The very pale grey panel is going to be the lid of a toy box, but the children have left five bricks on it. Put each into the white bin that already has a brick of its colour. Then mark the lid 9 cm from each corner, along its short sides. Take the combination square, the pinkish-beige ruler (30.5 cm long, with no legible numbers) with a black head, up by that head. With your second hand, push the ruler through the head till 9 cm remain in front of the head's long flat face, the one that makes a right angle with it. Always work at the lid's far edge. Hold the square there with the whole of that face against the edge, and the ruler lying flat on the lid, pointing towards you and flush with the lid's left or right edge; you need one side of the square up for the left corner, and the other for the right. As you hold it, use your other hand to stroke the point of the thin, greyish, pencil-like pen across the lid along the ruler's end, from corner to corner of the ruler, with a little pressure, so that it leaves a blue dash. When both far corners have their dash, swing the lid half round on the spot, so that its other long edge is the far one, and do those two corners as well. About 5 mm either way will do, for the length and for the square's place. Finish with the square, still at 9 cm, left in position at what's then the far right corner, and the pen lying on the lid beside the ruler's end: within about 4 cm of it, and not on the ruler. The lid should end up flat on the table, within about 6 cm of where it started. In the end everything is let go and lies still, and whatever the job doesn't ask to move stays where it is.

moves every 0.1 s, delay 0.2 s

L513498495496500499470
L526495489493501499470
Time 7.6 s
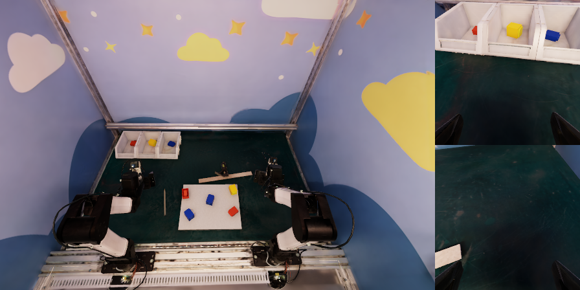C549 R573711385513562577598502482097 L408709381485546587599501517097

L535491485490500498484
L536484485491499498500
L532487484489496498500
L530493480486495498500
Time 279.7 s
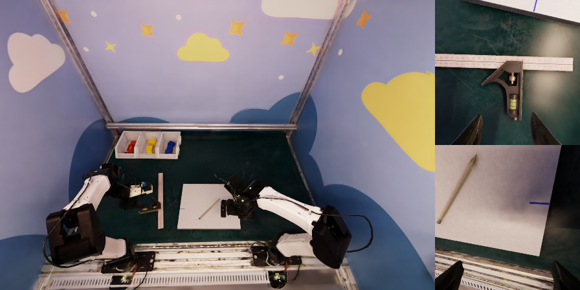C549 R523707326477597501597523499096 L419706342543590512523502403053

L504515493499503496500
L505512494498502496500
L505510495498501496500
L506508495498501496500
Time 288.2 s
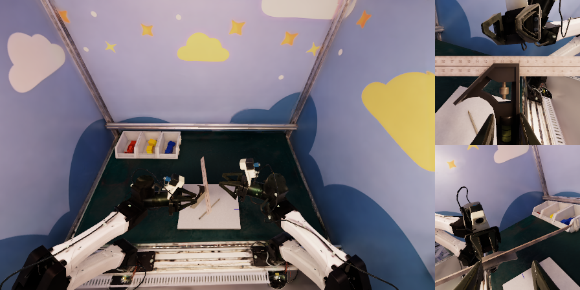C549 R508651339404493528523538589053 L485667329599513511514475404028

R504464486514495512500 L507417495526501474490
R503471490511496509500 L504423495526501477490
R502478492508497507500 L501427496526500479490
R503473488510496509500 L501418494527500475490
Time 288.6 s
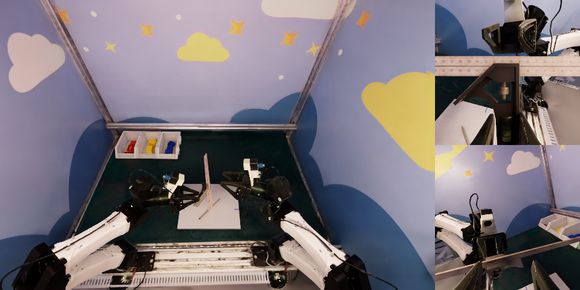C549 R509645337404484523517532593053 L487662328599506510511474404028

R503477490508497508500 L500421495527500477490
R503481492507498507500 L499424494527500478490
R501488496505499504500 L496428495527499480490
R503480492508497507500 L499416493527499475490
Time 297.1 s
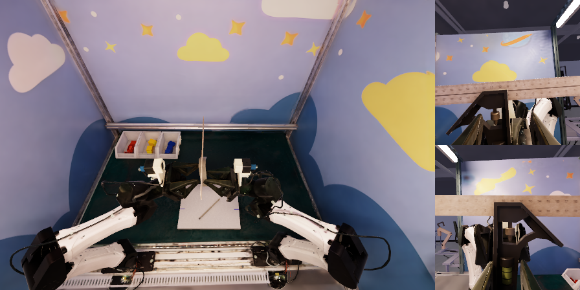C549 R494622324409458499497504600028 L490613322584446503506503400052

R505490496503500504490 L509514505495502506500
R504492497502500503490 L494512504496501505500
R503494498 L478509503497501504500
R502496499 L464508499498501503500
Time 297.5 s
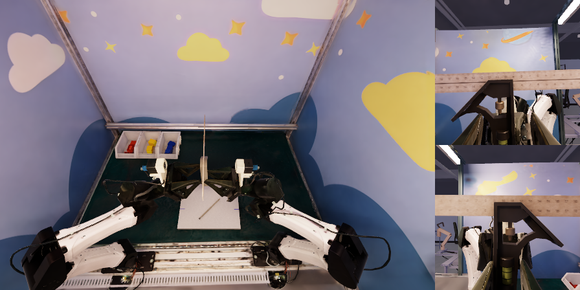C549 R495620323410456497497501600028 L491614322586449504505501400052

R501497499 L455505493499501501500
R499509508500500495490 L469516488498500505481
R496521516500501489490 L484528487496498509481
R493532524500500484490 L499540489494496513489
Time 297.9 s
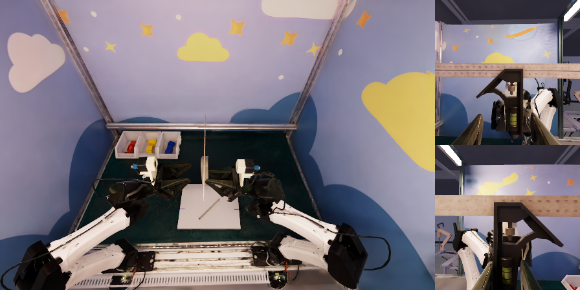C549 R495620323411455497496500600028 L480617325588453508508498400045

R488541532499501479490 L506547495492493516500
R488535525498500483490 L508539501494493513500
R488533524498499483490 L508541505493490513500
R490530524501498483490 L508543507493488513500
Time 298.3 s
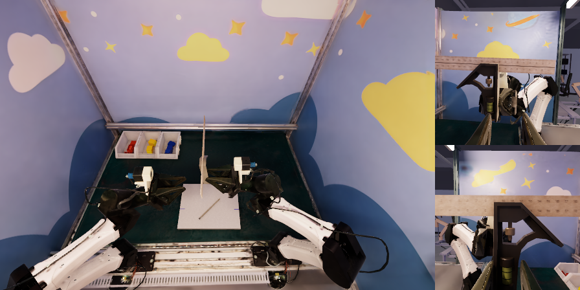C549 R495627329406466498498500600028 L479625319592463510509495401034

R493523521502499486490 L505536505495489510500
R493526525502499485490 L504536506496488511500
R492531526501499484490 L504538507496487512500
R493527523502498485490 L503534506497489510500
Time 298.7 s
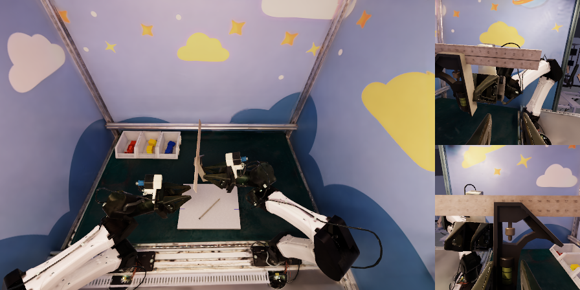C549 R492636337402481499499503600028 L483636318596477518516489402034

R493530526501499484490 L503535506497489511500
R494533526501498483490 L503536509497487512500
R494528522501497485490 L502530508498488510500
R495532524501497484490 L502533509498488510500
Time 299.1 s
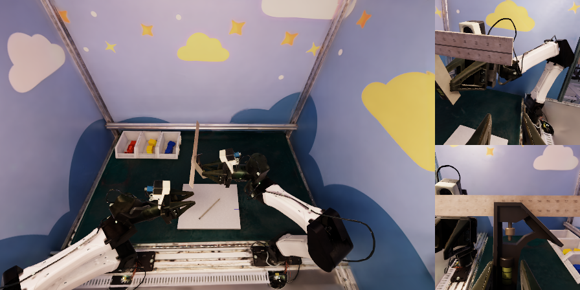C549 R490643345400493500500502600028 L485645318596489525523486404034

R495535523501497483490 L502535513498487511500
R496529518501496486490 L501528512499489509500
R496532518500496485490 L502530514499489510500
R496534518500495483490 L503533517498489511500
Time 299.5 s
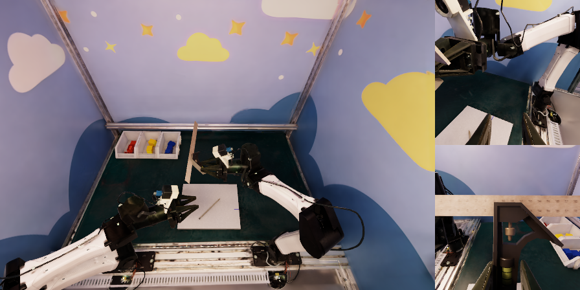C549 R488651354400508502502501600028 L487655318595502532532486407034

R497526514500495487490 L502527514499491508500
R498530514500495485490 L503530516499491509500
R499534512499495484490 L503532518498490510500
R496536513498494482490 L505533521498489511500
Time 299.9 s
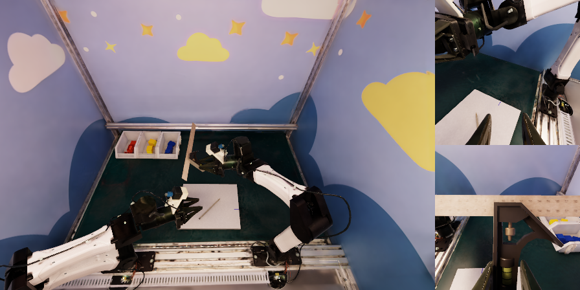C549 R486660362403523504504500600028 L489666322590517539541486410034

R496539512498494481490 L506536523498488512500
R499529501497493487490 L503520519500491507500
R499528498496493487490 L504516520501491506500
R497528496496493487490 L506513522501491506500
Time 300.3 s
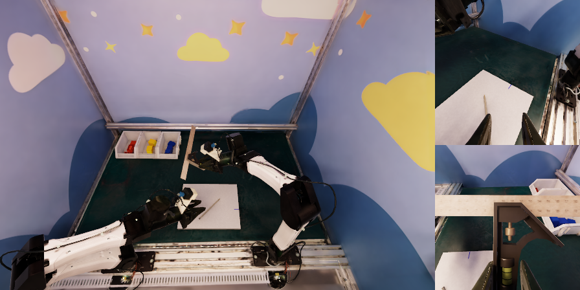C549 R485672372410543507506498600028 L491683327581538545552488416034

R495518495497492491490 L506507519502492504500
R493522495496492490490 L508509521502491504500
R493526494495492488490 L508511522501491505500
R491530497495493486490 L511519523500489508500
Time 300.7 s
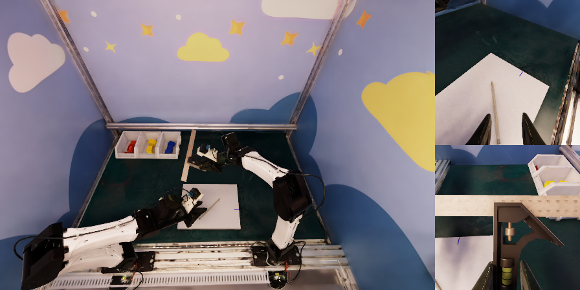C549 R485681375417556508507496600028 L491692331573549548559491420034

R492534497494494484490 L512523522499489508500
R493536497493494483490 L512524519499489508500
R494537498493494483490 L511525518499488507500
R494536500493495483490 L510516516501490503500
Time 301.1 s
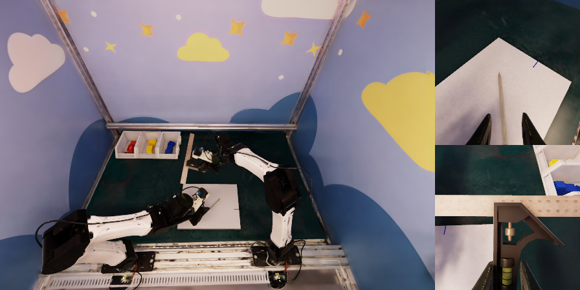C549 R483690379427568508506494600028 L494702335562560550564497424034

R495536501493495482490 L507508514502492500500
R496535498492495484490 L506500513504494496500
R497532494492495486490 L509494513504495494500
R499528489491496489490 L510493513505496494500
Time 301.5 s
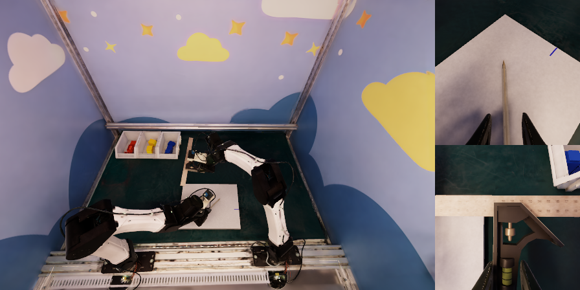C549 R480703387444582509504492600028 L495713338552569551569501428034

R500519485491496493490 L509491511504496494500
R500514480491496496490 L509490511505497493500
R499511477491495499490 L509489511504497493500
R498511476491495500490 L508490510504497494500
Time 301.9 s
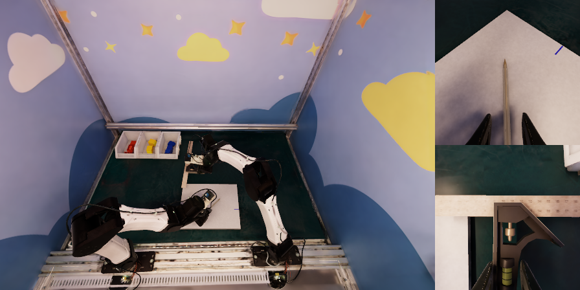C549 R480710388453588509504492600028 L495714338551569551570502428034

R498513474490495500490 L508492509504497494500
R498515474490495500490 L508491509504497494500
R498514474491495501490 L508491509504497494500
R498514475491496501490 L507491509504497494500
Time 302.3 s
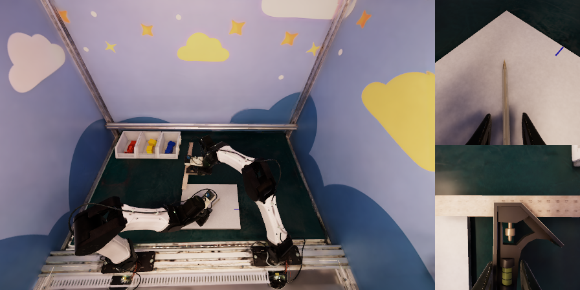C549 R480712387455589509504492600028 L496715339551569551570502428034

R498512476491496501490 L507490509504497494500
R498506478491496502490 L507490509504497494500
R497503481492496502490 L507489508504497494500
R497503481491496502490 L507489508504497494500
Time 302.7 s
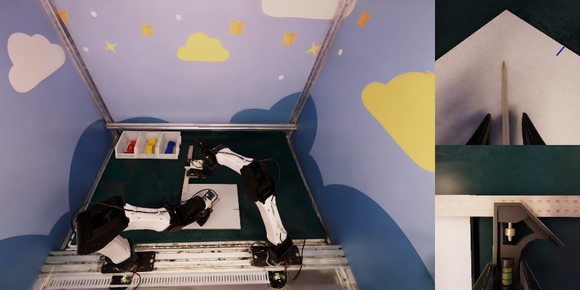C549 R481715385456590509503492600028 L496716339551569551570502428034

R498503480491496502490 L506489508504497495500
R498503479491496502490 L506489509504497495500
R498503479491496502490 L505490507503497495500
R498503480491496502490 L504492505502498496500
